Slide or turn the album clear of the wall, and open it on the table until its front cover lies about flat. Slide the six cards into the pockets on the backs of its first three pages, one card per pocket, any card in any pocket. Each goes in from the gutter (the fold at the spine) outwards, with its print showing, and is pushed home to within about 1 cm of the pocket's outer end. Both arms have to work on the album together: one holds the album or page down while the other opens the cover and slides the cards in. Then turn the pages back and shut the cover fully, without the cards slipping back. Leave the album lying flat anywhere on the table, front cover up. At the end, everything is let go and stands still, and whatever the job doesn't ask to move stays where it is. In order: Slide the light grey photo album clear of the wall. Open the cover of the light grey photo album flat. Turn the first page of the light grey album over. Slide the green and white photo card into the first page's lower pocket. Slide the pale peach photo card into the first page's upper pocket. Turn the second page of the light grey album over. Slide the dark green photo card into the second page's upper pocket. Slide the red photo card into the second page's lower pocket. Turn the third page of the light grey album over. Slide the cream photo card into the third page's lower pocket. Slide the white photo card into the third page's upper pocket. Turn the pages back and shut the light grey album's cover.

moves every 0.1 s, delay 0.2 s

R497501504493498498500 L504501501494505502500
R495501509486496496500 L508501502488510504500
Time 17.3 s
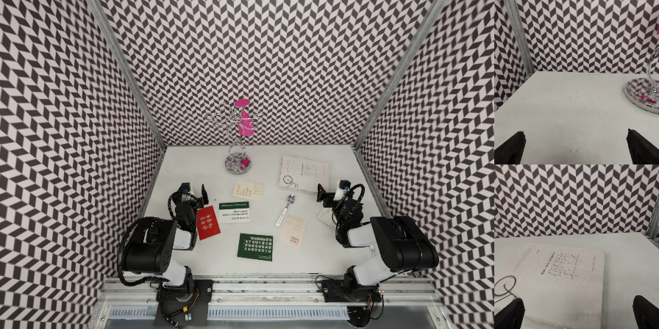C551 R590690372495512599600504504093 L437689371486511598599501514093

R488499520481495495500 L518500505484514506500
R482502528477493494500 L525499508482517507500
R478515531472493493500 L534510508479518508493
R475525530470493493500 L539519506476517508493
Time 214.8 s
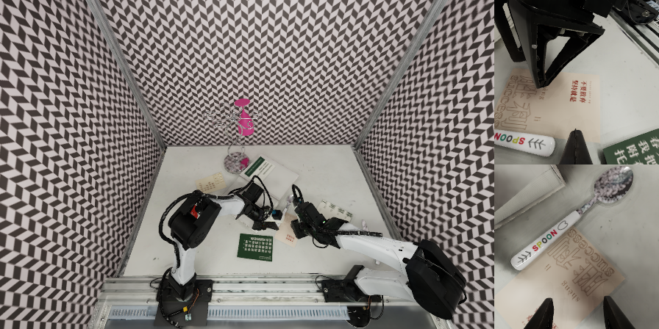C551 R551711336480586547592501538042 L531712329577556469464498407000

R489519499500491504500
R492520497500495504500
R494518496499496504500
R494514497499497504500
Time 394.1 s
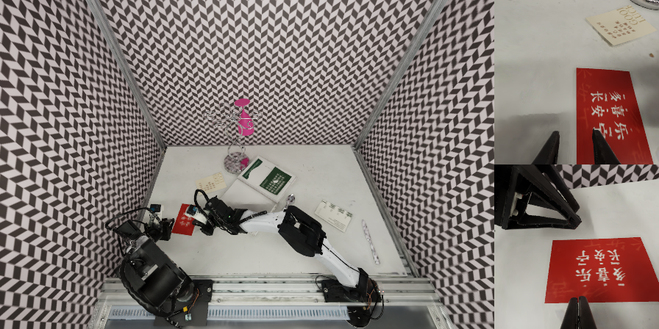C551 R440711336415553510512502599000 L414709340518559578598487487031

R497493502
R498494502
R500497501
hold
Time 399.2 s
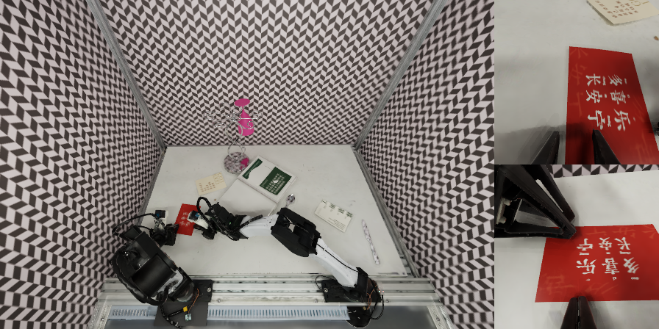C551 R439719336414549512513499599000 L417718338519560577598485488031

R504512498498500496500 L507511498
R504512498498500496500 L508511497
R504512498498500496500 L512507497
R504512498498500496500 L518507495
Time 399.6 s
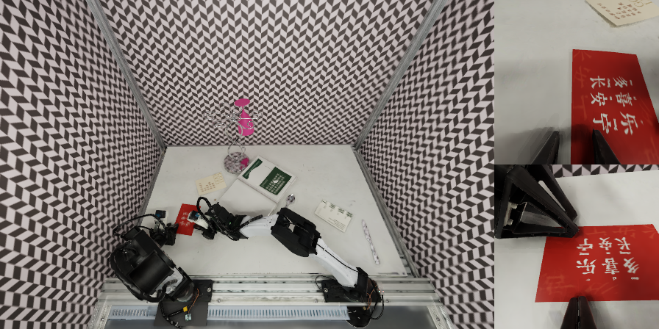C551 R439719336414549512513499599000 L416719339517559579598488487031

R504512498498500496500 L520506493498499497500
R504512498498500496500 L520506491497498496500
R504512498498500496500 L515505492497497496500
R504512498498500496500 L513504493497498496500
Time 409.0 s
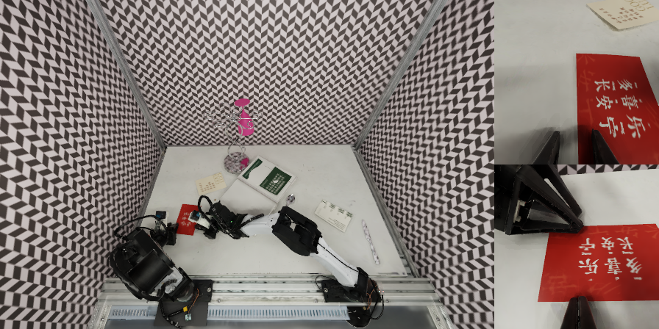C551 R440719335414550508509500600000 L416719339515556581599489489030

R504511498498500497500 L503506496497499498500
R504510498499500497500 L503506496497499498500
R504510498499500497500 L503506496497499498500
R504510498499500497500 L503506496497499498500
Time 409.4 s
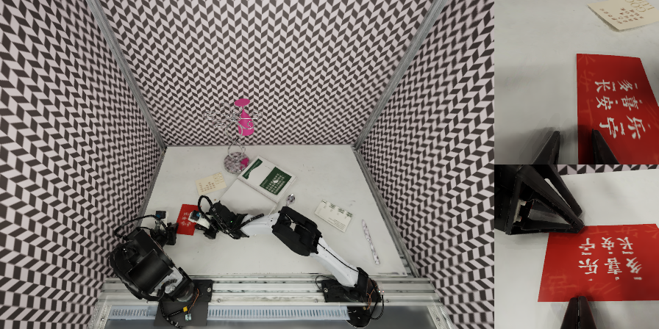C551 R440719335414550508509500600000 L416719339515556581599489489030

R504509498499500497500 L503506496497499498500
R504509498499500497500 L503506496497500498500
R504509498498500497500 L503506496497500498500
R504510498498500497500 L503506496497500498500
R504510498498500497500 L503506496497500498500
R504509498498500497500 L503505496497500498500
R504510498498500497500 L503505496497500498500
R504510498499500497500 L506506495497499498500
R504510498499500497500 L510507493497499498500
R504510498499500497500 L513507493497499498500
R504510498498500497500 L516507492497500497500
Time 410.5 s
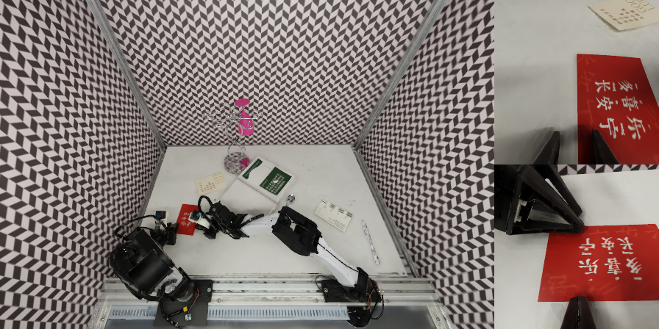C551 R440719335413549508509499600000 L416719340514556582599489490030

R504509498498500497500 L514507492496500496500
R504510498498500497500 L515507492496500495500
R504509498498500497500 L517507492496500494500
R504510498498500497500 L517507492497500494500
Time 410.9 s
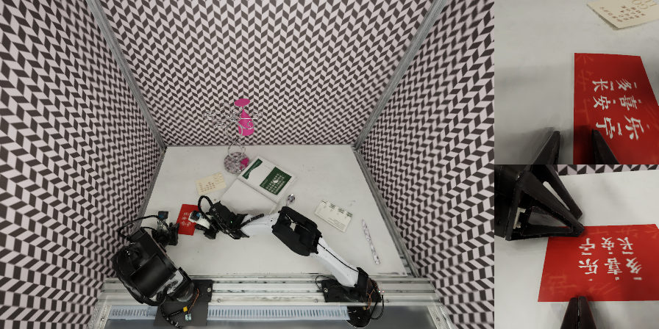C551 R440719335413549508509499600000 L417719339511557582599493491030

R504510498498500497500 L517507492497501493500
R504510498498500497500 L516507492497501493500
R504510498498500497500 L515507493496501493500
R504510498498500497500 L515507493496501494500
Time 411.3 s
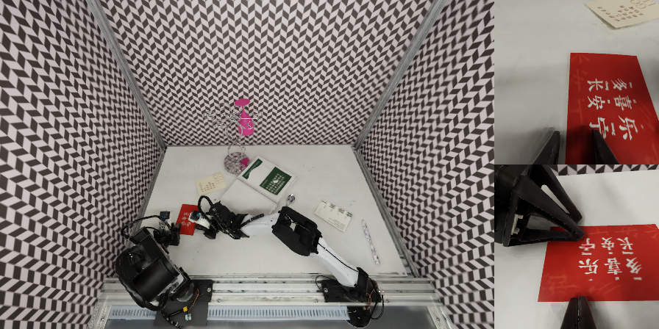C551 R440719335413549508509499600000 L419719339511556582599493492030

R503510498498500497500 L513507493496501494500
R504510498498500497500 L512507492497501494500
R504510498498500497500 L511507492497501493500
R503510498498500497500 L511507492497501493500
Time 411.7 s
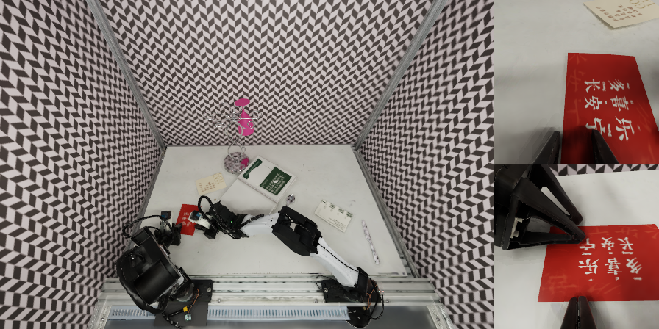C551 R440719335413549508509499600000 L420719339510557582599493492030

R504510498498500497500 L511507492497501494500
R503510497498500497500 L511507493497501494500
R503510498498500497500 L511507493497501494500
R504510498498500497500 L510507493496501494500
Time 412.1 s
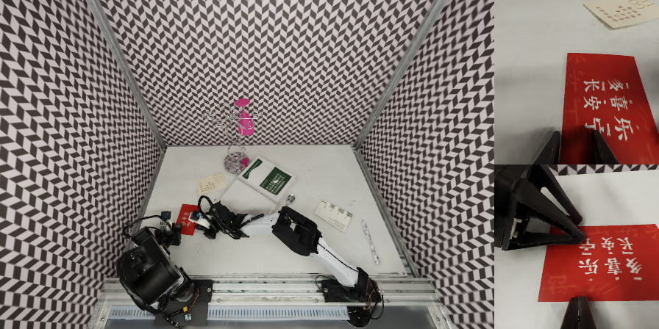C551 R440719335413549508509499600000 L420719339510556582599493492030

R504510498498501497500 L510507493496501494500
R504510498498500497500 L510507493496502494500
R504510498498500497500 L509507493497502494500
R504510498498500497500 L509507494497501495500
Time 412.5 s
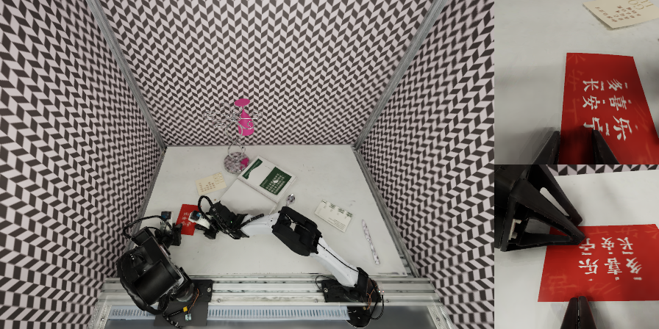C551 R440719335413549508509499600000 L420719339511556582599493492030

R503510498498500497500 L509506494497501495500
R504510498498500497500 L508506494497501495500
R504509498498501497500 L508507494496501495500
R504510498498500497500 L508507494497501495500
R504510498498500497500 L508507494497501495500
R504510498498500497500 L508506494497501495500
R504510498498500497500 L507506494497501496500
R504509498498500497500 L507506494497501496500
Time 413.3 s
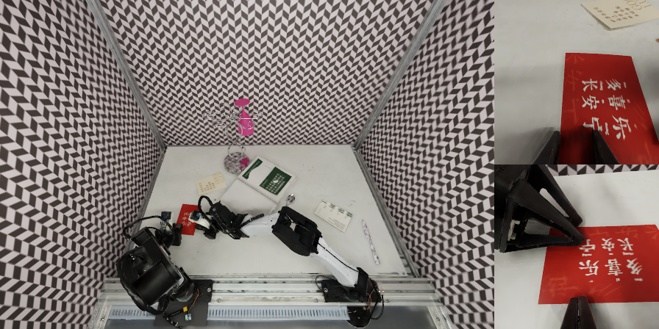C551 R440719335413549508509499600000 L421719339511556582599492492030

R504510498498500497500 L507507494496501496500
R504510498498500497500 L507507494496501496500
R503510498498500497500 L511506494496501496500
R503509498498500497500 L515506493496501496500
R504509498498500497500 L516505493496501496500
R504510498498500497500 L516504494497501495500
R504510498498501497500 L516503494498502494500
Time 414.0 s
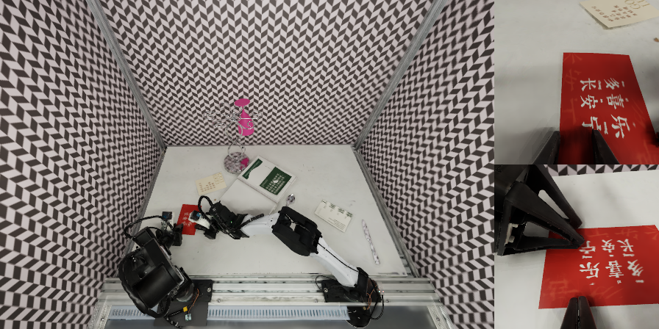C551 R440719335413549508509499600000 L422719338511557582599492492030

R503509498499501497500 L516502495498503494500
R504509498499501497500 L516502495498503494500
R504509499499501497500 L516501496499504494500
R504510500498501496500 L515500496499505493500
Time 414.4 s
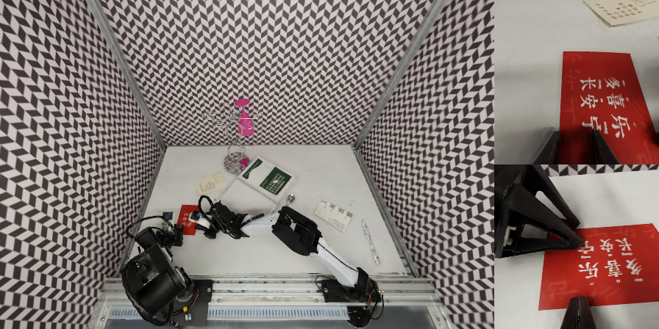C551 R440719335413549507508500600000 L422719338508558581600493495030

R504510500498501496500 L515500497500505493500
R504509500498501496500 L514498498500506494500
R504510500499501496500 L513497498500506494500
R504510500499501496500 L512493498500506494500
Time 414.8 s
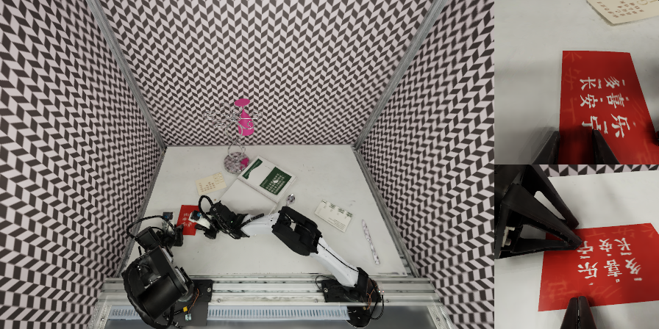C551 R440719335413549507508500600000 L422719338507559580600493496030

R504510500499501496500 L512489498501506494500
R504510500499501496500 L514481499501506489500
R504510500499502496500 L516472501502507484500
R504510500499502496500 L518468504503507477500
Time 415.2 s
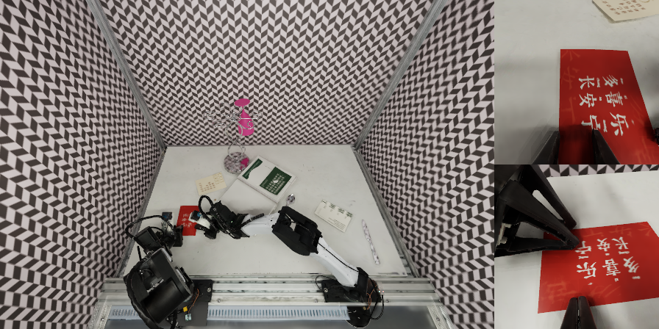C551 R440719335413549507508500600000 L422719336508562578600490498031

R504510501499502496500 L520465506506508472500
R504510501499502496500 L522463507507508470500
R504510501499502496500 L525461508509508469500
R504510500499502496500 L528461508510508472500
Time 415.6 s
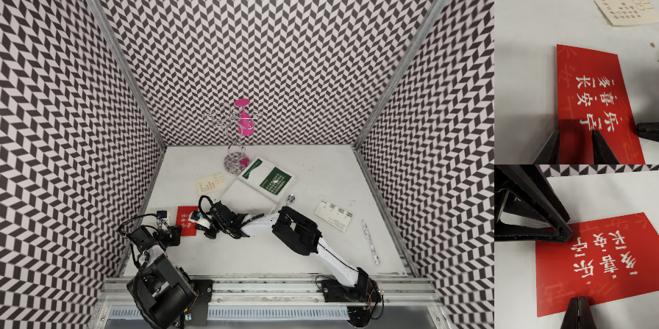C551 R440719335413549507508500600000 L422715335515565575597475502031

R504509500499502496500 L532462507511509475500
R504510500499502496500 L530468506511509480483
R503510499499502496500 L528472505511509483483
R503510498498501496500 L526477504510509485490
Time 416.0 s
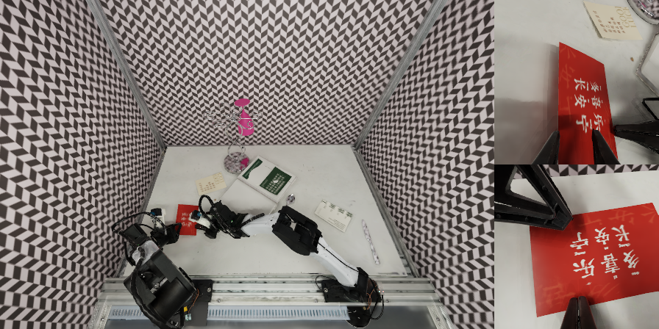C551 R441719336413549507508500600000 L423710335525562575591459504027

R503510497498501496500 L514479507510507493500
R503509497498501496500 L496477514513504503500
R503510497498501496500 L489477517515503507500
R503510497498501496500 L487479517514502509485
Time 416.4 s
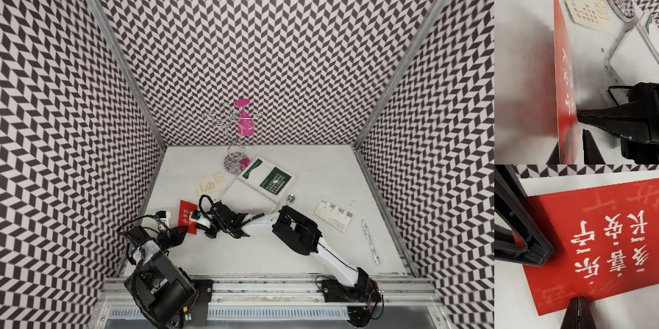C551 R441719336413549507508500600000 L434710332541557571580440502014

R503509497498501496500 L485481516512501510485
R503509497498501496500 L486485514510501510500
R503510497498501496500 L492487511509502506500
R503509497498501496500 L495493506505501504500
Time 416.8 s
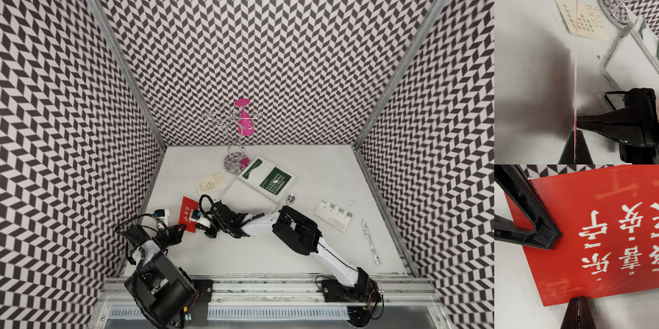C551 R441719336413549508508500600000 L432707334540554574581442498001

R503509497498501496500 L496499503502500503500
R511490496498501496500 L497484501
R518470495498501496500 L498466500
R518471495498501496500 L499470499
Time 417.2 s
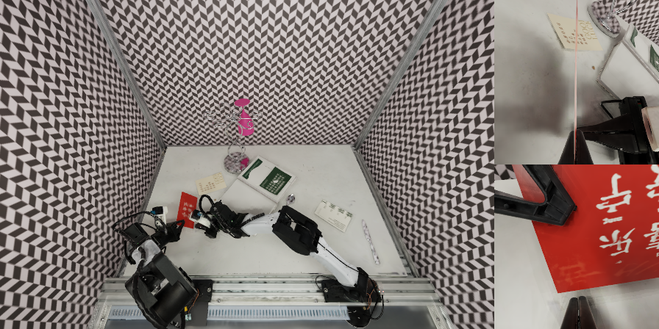C551 R441719336413549508508500600000 L431703336540549577583444492001

R511471498 L503486495496499499499
R501472501 L507508491493499495499
R498471502502500504500 L506512491492499494499
R497471502502500504500 L504511493494499496499
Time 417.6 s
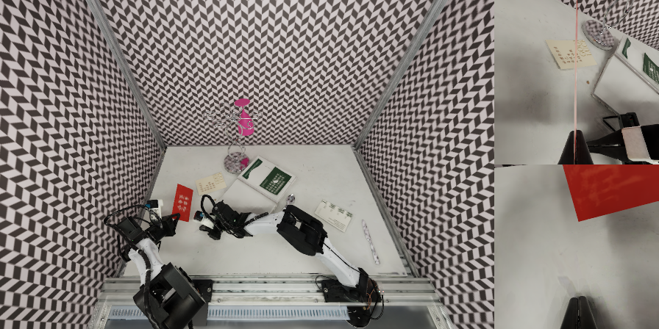C551 R446719334417555506509502600000 L429692338538547580586450489001

R497471502502500504500 L503510494494499497499
R496472502503500505500 L502509496495499498499
R494473504503501506500 L501507497496499499499
R492473505504500507500 L500506498497499500499
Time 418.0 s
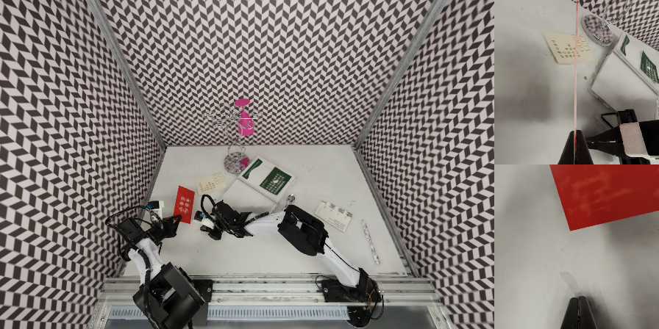C551 R448719333419558505509504600000 L431693337540549578584446491001

R490473505504500508500 L500505498
R490474505504500508500 L500504499
R490475504504500508500 L500503499
R491480504503500507500
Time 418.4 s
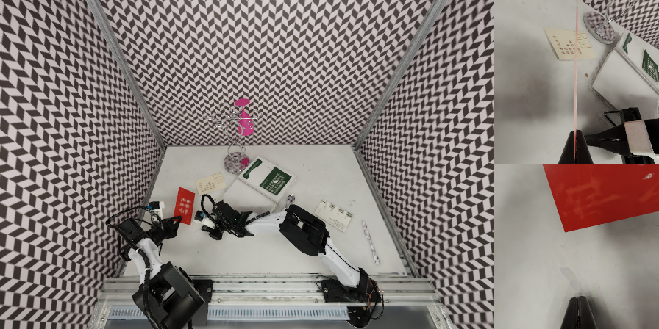C551 R448718333419559506510503599000 L431694336539550577584446492001

R493486504502500505500
R495493503501500503500
R496496501
R497497500
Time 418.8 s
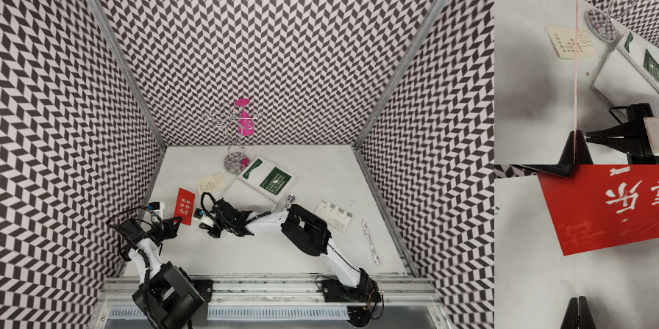C551 R446713334416554507509501600000 L431695336539551577584446493001

hold
R500502500
R501503500
R500503499
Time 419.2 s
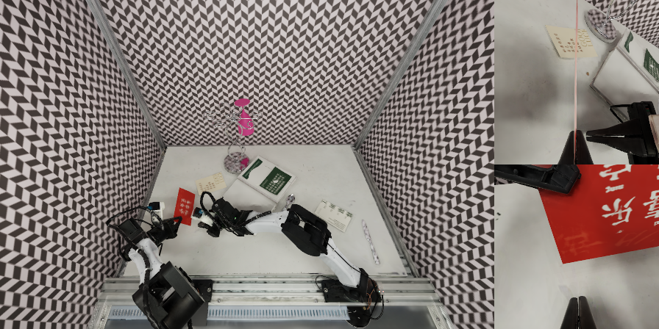C551 R445712335415553508510500600000 L431695336539551577584446493001

R501503499
R501504499
R501503499
R501503499
R501503499
R504493500499507499500
R508483501499515498500
R519476506499521497514
R527471505499525496508
R537475508499526496513 L504493502497503494499
R545483512499528495506 L508488504493506489499
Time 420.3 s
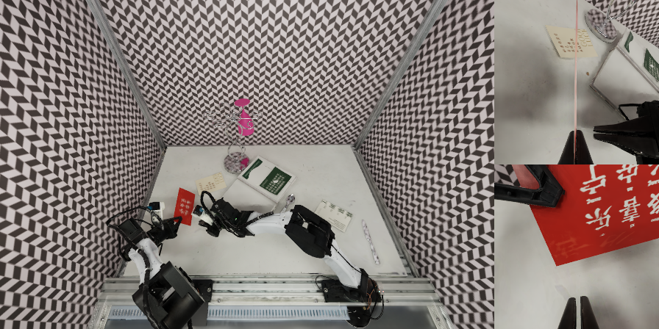C551 R448707335417553517521501598007 L431695336539551577584446493001

R537497511499521495506 L507486505494506490499
R539502511499521494512 L513481509494507489499
R542503510499520494511 L521481509493508487499
R542504508499519494506 L521482510493507487499
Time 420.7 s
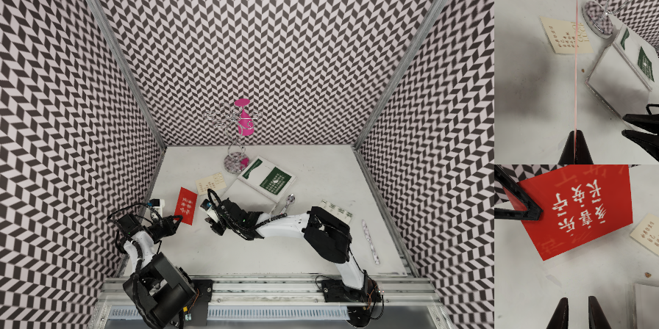C551 R457698338423554534541500591019 L432694337546553571579440494001

R544499509499519496511 L523484513492505485499
R546499511500520497511 L527485516491505484499
R546503510499519496506 L526485517491504484499
R548505511500520496512 L527484522491504484499
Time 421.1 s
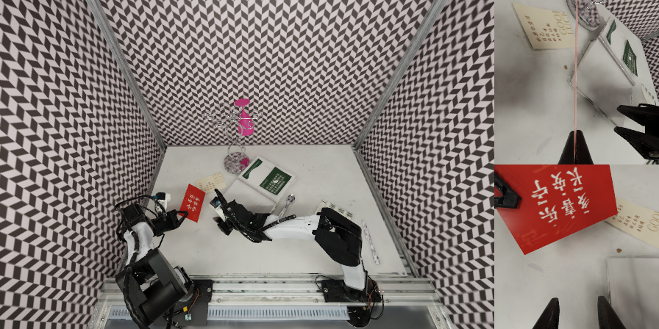C551 R468697340432557546555500583035 L439692340558553562572432491001

R550506512500521496511 L528484525491503484499
R550508512500520495506 L528484525493503486499
R550509514500521495511 L528485527493503485499
R550510514500522496511 L530486530492503485499
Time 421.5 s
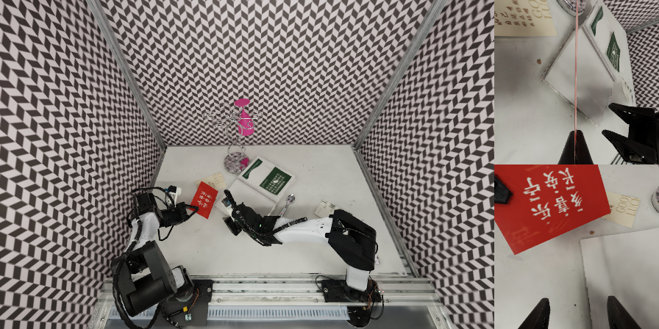C551 R480697341441558555568499574048 L449690345570550551561421494001

R548512512500520495506 L529487530493503486499
R548515511500521495506 L530488531493503485499
R548517511500522495506 L531488532493504484499
R544516509500520495500 L528488530494504485499
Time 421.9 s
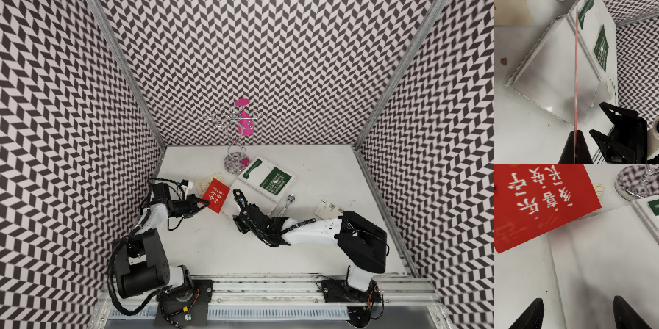C551 R492698344452560564579498561060 L460690351579546541551414499001

R543520509500522495500 L530489530493505484499
R542521508500524495500 L531490530493505483499
R536519506500520495500 L525490526495504486499
R532526505500521494500 L522493523494505485499
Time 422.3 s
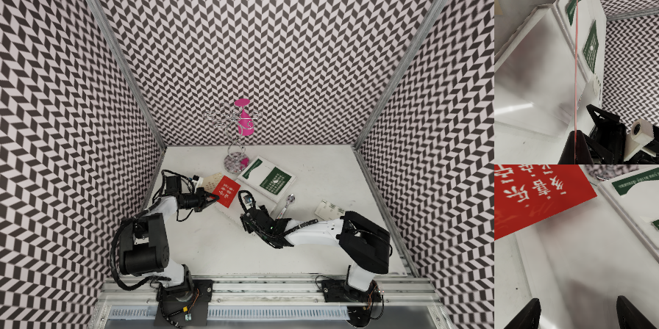C551 R501702346465561571588497547065 L470691358586539532539408506001

R529533503499521492500 L519493522494505485499
R526535502499520491500 L517494520495506486499
R521531502500515492500 L515497515495507486499
R515522501501510495500 L511497511495507486499
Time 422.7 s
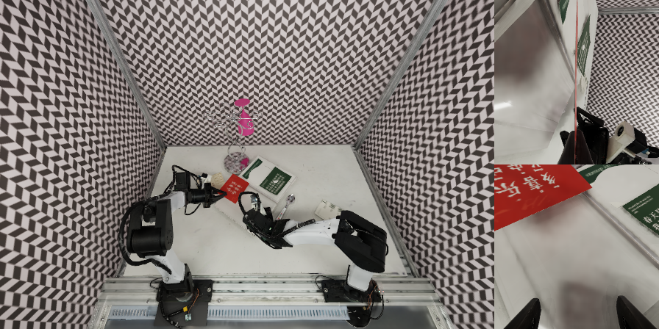C551 R507707348478562576595497530065 L477694364592530525527405513001

R511519500502506496500 L508498510495506486499
R510517500502504495500 L506497508496505489499
R509517499502503495500 L505492506499504492499
R510519499502503495500 L503489506501503495499
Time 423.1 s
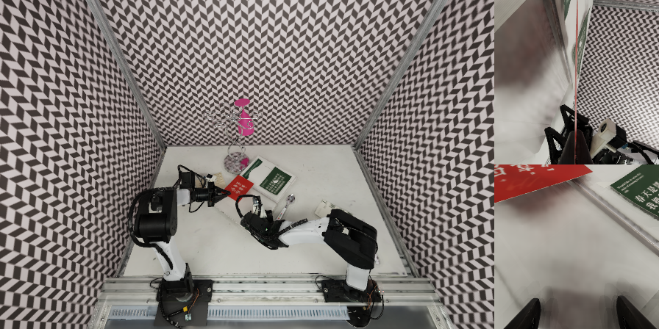C551 R509711349485563577597496522065 L480697366596521518517404520001

R511521498501503494500 L502489506502502496499
R512523498501503494500 L502491505502502497499
R512522497501503494500 L502493504501502497499
R512518497501502494500 L501495503
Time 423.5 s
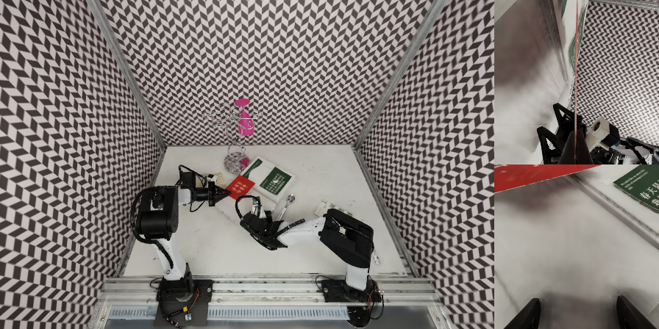C551 R509714349485562577597496522065 L480696366597517516514403520001

R512517497501502494500 L501497502
R513517496500502493500
R513518496500502493500
R514518496500502493500
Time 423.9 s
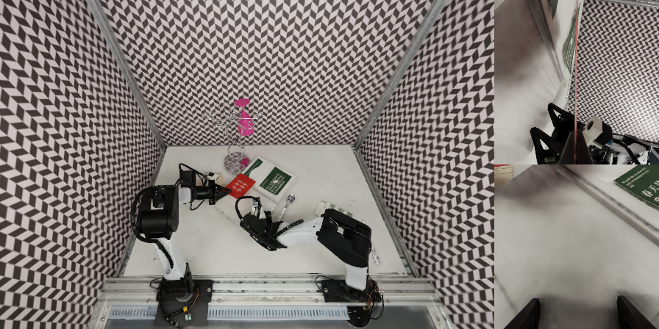C551 R508714350485561578598497521065 L481695367598515515512403519001

R513518496500502493500
R513517496499502493500
R513517496497501493500
R512517495496500493500
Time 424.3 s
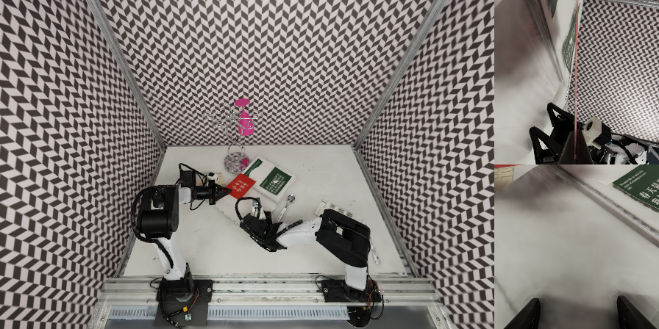C551 R508714350486559580598497520065 L481694367598515515512403519001

R510516494496500494500
R510515494495500494500
R510515494495499494500
R510515494495499494500
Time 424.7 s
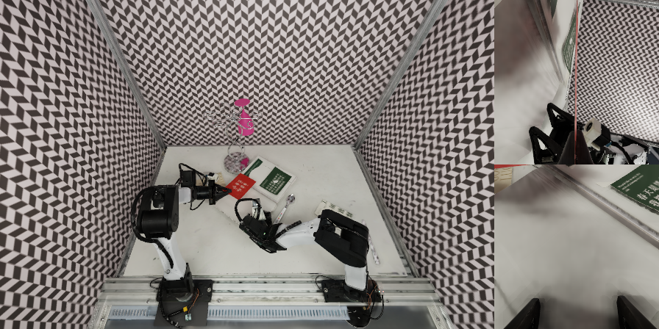C551 R508714350486557581598496519065 L481694367598515515512403519001

R510515494495499494500
R510515494495499494500
R510515494495499494500
R510515494495499494500
R510515494495499494500
R510515494495499494500
R510515494495499494500 L499505500
R510515494495499494500 L498510501500501501499
R510515494495499494500 L499514500501501501499
R510515494495499494500 L500515499501502500499
R510515494495499494500 L500511496
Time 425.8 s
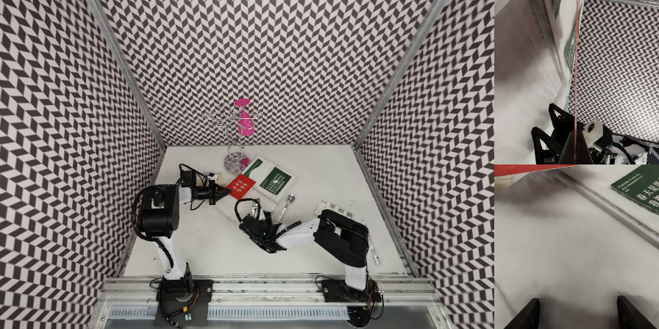C551 R508714350486557581598496519065 L481696368598515514512403519001

R510515494495499495500 L500509496
R510515494495499495500 L501507497502501499499
R510515494495499494500 L501507497
R510515495495500494500 L501509496
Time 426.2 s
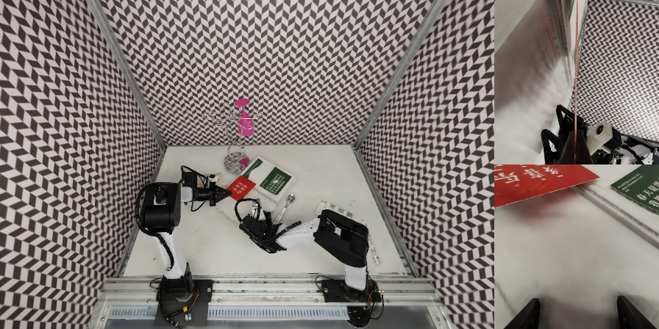C551 R508714350486557581598496520065 L481700368598516513513403519001

R510514495495500494500 L501510495
R510515495495500494500 L501510494500501498499
R510515494494499494500 L502508493
R510515494494499494500 L501506493
